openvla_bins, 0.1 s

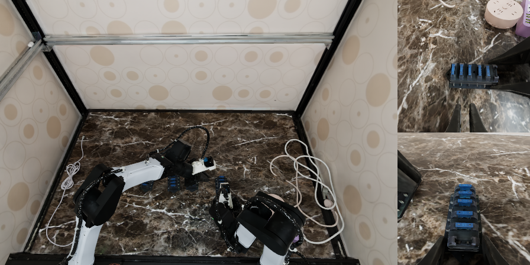R 98 261 947, -2 -41 91, 100 -5 0, 46. L 31 187 949, 76 39 52, 4 77 -64, 10. Camera 929, -1 -62 -79

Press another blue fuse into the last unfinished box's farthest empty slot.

128 128 128 128 128 128 107 127 128 129 128 128 127 26
